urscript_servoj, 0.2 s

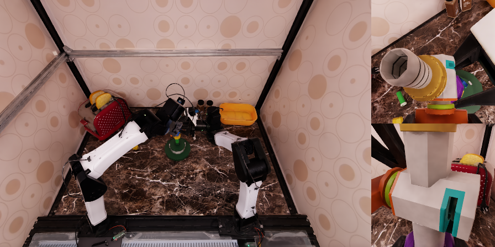R joints 22 110 69 35 -69 -6, 401 -19 234, 7 100 -3, 100 -7 0, 40. L joints -50 107 117 -61 -27 -7, 365 -1 296, 71 -13 -69, -42 -86 -28, 45. Camera -131 -52 878, 64 -1 -77, -1 -100 1
servoj([0.3840, 1.9173, 1.1992, 0.6132, -1.2115, -0.1089]) # right
rq_move(139) # right
servoj([-0.8747, 1.8758, 2.0491, -1.0691, -0.4794, -0.1183]) # left
rq_move(125) # left

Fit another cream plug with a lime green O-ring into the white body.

servoj([0.3900, 1.9197, 1.1995, 0.6181, -1.2267, -0.1195]) # right
rq_move(167) # right
servoj([-0.8688, 1.8821, 2.0535, -1.0397, -0.4770, -0.1168]) # left
rq_move(157) # left
